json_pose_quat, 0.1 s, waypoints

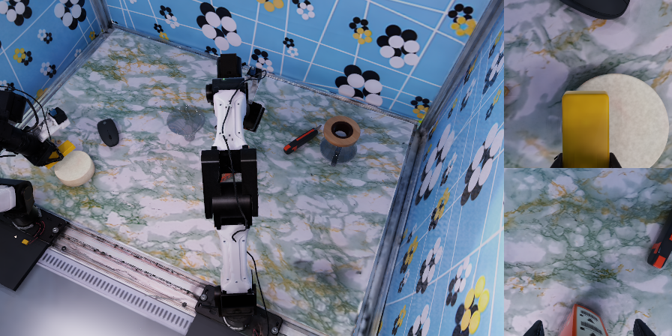R 435 -131 158, 47 -1 -88, -2 -100 1, 58. L 169 318 83, 39 -11 -92, -27 -96 0, 29. Camera -190 -422 1011, 49 21 -85, 40 -92 0
{"right": {"position": [0.435, -0.131, 0.158], "rotation": [0.005, 0.970, -0.008, 0.241], "gripper": 0.058}, "left": {"position": [0.169, 0.318, 0.083], "rotation": [0.029, 0.970, -0.131, 0.204], "gripper": 0.029}}

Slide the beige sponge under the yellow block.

{"right": {"position": [0.452, -0.187, 0.134], "rotation": [0.039, 0.954, -0.130, 0.266]}, "left": {"position": [0.171, 0.297, 0.079], "rotation": [0.027, 0.972, -0.104, 0.208], "gripper": 0.023}}
